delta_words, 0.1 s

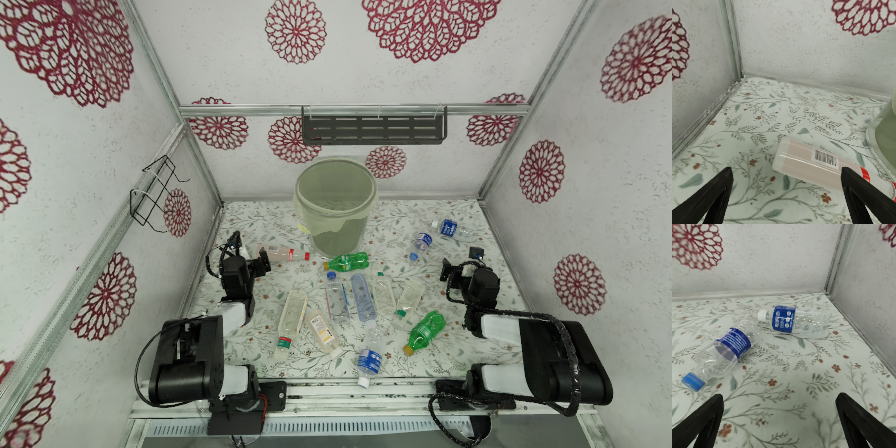R 401 781 476, 13 33 94, 99 -1 -14, 94. L -287 758 501, -15 33 93, 98 -9 19, 87. Camera 892, 0 77 64, 100 1 0

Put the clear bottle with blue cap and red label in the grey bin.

R left 9 up 47 near 8 tipnear 4 ccw 6 tipright 4 close 1 L right 38 up 14 near 24 tipnear 10 tipright 1 close 1
